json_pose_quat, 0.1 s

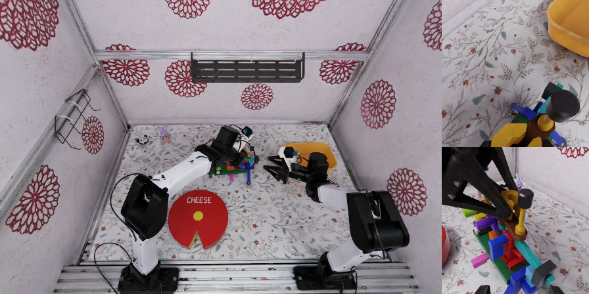R 377 -140 169, 48 86 -17, 87 -49 1, 42. L 420 -28 186, 57 -51 -65, -73 -68 -10, 31. Camera -129 61 885, 64 -1 -77, -1 -100 0
{"right": {"position": [0.377, -0.140, 0.169], "rotation": [0.322, -0.659, -0.388, -0.558], "gripper": 0.042}, "left": {"position": [0.420, -0.028, 0.186], "rotation": [0.125, 0.824, -0.380, 0.402], "gripper": 0.031}}

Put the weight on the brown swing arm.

{"right": {"position": [0.376, -0.140, 0.169]}, "left": {"position": [0.420, -0.037, 0.195], "rotation": [0.132, 0.814, -0.379, 0.420], "gripper": 0.019}}
